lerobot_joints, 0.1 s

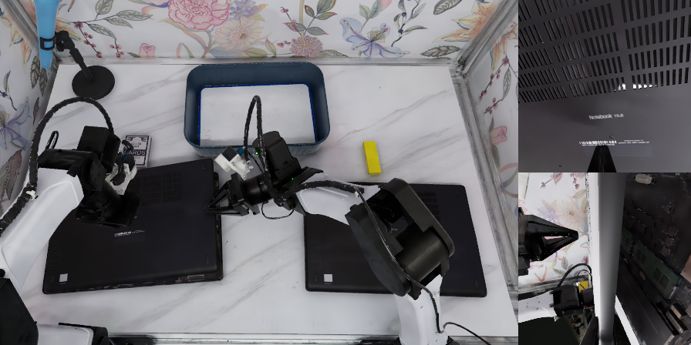R joints 37 122 70 9 -62 51, 285 98 89, -26 91 -32, 8 -31 -95, 9. L joints -6 89 62 -64 1 3, 255 280 93, -1 -2 -100, -14 -99 2, 0. Camera 1 -5 862, 43 0 -90, 1 -100 0
{"right_j1.pos": 37.2, "right_j2.pos": 122.4, "right_j3.pos": 70.4, "right_j4.pos": 8.9, "right_j5.pos": -62.5, "right_j6.pos": 51.3, "right_grip.pos": 10, "left_j1.pos": -5.6, "left_j2.pos": 88.6, "left_j3.pos": 62.1, "left_j4.pos": -64.3, "left_j5.pos": 1.4, "left_j6.pos": 3.0, "left_grip.pos": 0}

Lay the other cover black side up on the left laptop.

{"right_j1.pos": 37.4, "right_j2.pos": 125.3, "right_j3.pos": 70.3, "right_j4.pos": 7.5, "right_j5.pos": -60.5, "right_j6.pos": 50.6, "right_grip.pos": 6, "left_j1.pos": -6.8, "left_j2.pos": 90.2, "left_j3.pos": 60.8, "left_j4.pos": -61.7, "left_j5.pos": 0.6, "left_j6.pos": 1.9, "left_grip.pos": 0}
